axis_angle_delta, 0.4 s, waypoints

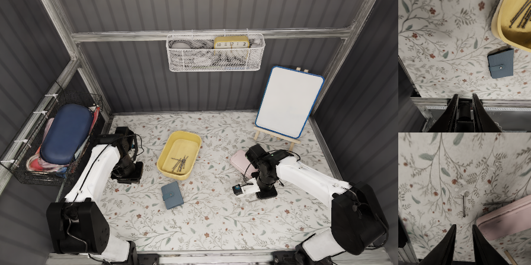R 231 -184 78, 1 1 -100, 99 17 1, 27. L 259 303 149, -2 0 -100, 0 -100 0, 23. Camera -102 39 890, 62 1 -78, -1 -100 -2

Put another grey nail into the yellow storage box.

right position: -0.2 -0.3 -6.6; rotation: -0.25 0.32 0.92 2.7; gripper: 2.8
left rotation: -0.82 -0.54 -0.19 0.1; gripper: 2.5
